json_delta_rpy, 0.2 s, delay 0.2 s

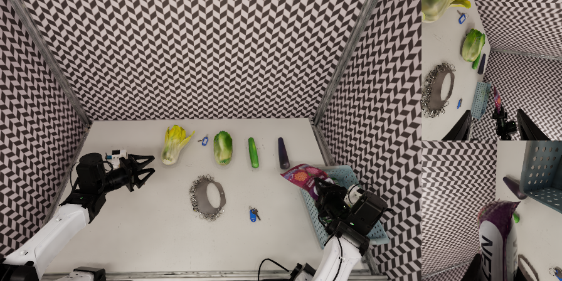R 270 -385 197, 93 17 -33, -33 -3 -94, 25. L 335 154 220, 60 -76 -25, 23 -14 96, 54. Camera -109 -48 883, 64 0 -77, -1 -100 -1

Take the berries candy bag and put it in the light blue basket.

{"right": {"position": {"x": 0.5, "y": -27.9, "z": -4.3}, "rotation": {"roll": -0.9, "pitch": 2.5, "yaw": -4.8}, "grip": 0.21}, "left": {"position": {"x": 1.8, "y": 4.8, "z": -0.4}, "rotation": {"roll": 0.7, "pitch": 0.1, "yaw": 2.0}}}
